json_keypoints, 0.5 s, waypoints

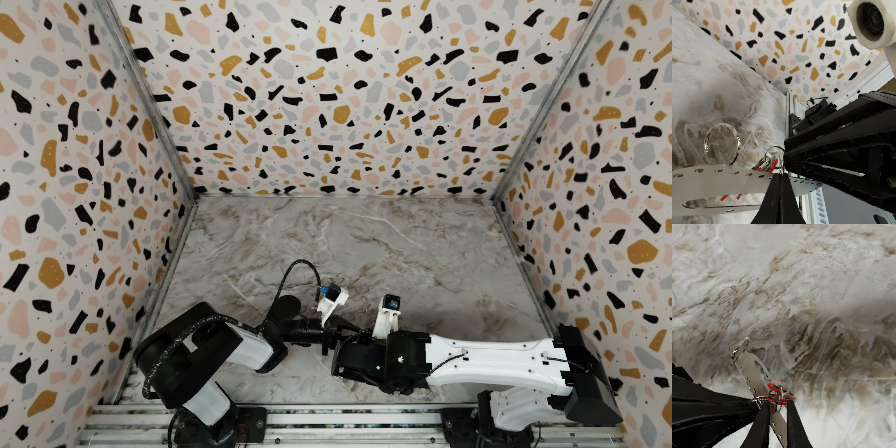R 156 -43 154, 67 2 -74, -16 -97 -17, 13. L 164 -12 142, -3 -100 -8, -76 -3 65, 2. Camera -121 57 875, 64 -1 -76, 0 -100 2
{"right": {"points": [75.6, -45.2, 243.5, 158.4, -27.1, 156.9, 153.1, -59.1, 151.4]}, "left": {"points": [167.7, 107.1, 151.5, 155.7, -12.8, 148.9, 172.1, -12.1, 134.7]}}

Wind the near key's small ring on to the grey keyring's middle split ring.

{"right": {"points": [75.5, -44.8, 245.5, 158.9, -27.7, 159.4, 153.6, -58.8, 154.0]}, "left": {"points": [168.0, 107.9, 151.2, 157.3, -12.0, 147.9, 172.4, -11.3, 134.8]}}
